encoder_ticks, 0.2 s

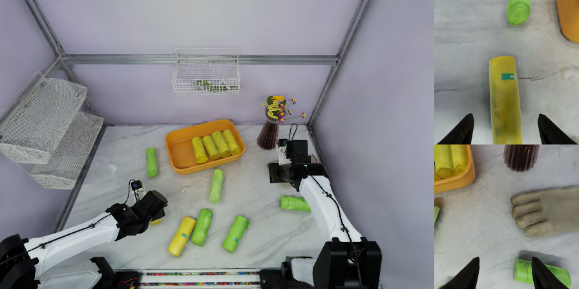R joints 0 74 59 -41 -2 -4, 336 -296 167, 55 4 -83, 7 -100 0, 57. L joints -43 69 34 -31 -30 -58, 239 194 79, 60 13 -79, 32 -94 9, 69. Camera -114 -58 883, 63 -1 -77, -1 -100 0
2044,2886,2715,1587,2024,2003,57,1553,2832,2433,1692,1702,1389,69

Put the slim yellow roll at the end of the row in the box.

2044,2886,2715,1587,2024,2003,58,1586,2991,2449,1770,1698,1384,69
